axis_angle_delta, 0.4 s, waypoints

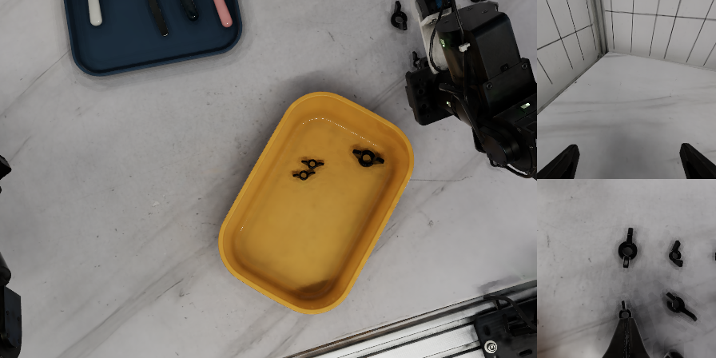R 342 -245 26, 55 2 -83, 7 -100 2, 3. L 395 349 99, 89 33 -32, 35 -94 3, 91. Camera 156 8 772, 14 -3 -99, -29 -96 -1

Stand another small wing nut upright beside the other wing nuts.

right position: 0.8 0.4 -0.6; rotation: 0.39 -0.85 0.36 2.8; gripper: 0.0
left rotation: 0.25 -0.92 0.29 0.1; gripper: 9.2
